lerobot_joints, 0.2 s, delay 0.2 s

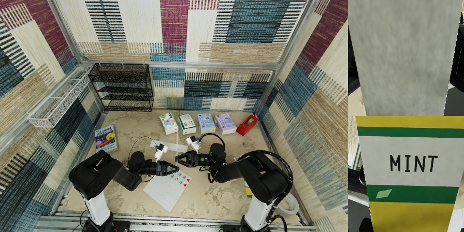R joints 28 103 33 69 -63 66, 262 -2 155, -1 100 -1, 37 0 -93, 92. L joints -31 103 24 78 59 -66, 223 5 136, 0 -100 -1, -37 -1 93, 51. Camera -102 -1 834, 69 3 -72, 3 -100 -1
{"right_j1.pos": 27.6, "right_j2.pos": 103.0, "right_j3.pos": 33.2, "right_j4.pos": 68.8, "right_j5.pos": -63.4, "right_j6.pos": 66.0, "right_grip.pos": 100, "left_j1.pos": -30.7, "left_j2.pos": 102.7, "left_j3.pos": 23.8, "left_j4.pos": 77.8, "left_j5.pos": 59.3, "left_j6.pos": -66.4, "left_grip.pos": 55}

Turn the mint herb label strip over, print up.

{"right_j1.pos": 27.6, "right_j2.pos": 103.6, "right_j3.pos": 32.7, "right_j4.pos": 70.2, "right_j5.pos": -62.7, "right_j6.pos": 66.6, "right_grip.pos": 100, "left_j1.pos": -30.7, "left_j2.pos": 102.7, "left_j3.pos": 24.0, "left_j4.pos": 77.4, "left_j5.pos": 59.2, "left_j6.pos": -66.4, "left_grip.pos": 48}
